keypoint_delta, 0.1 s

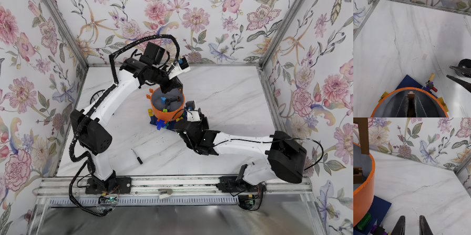R 95 715 445, 15 26 95, 95 -32 -6, 17. L 14 622 520, 69 68 24, 29 4 -96, 7. Camera 903, 0 87 50, 100 0 0

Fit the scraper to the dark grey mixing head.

R500500500496501500504499500 L506526508494506501498508487
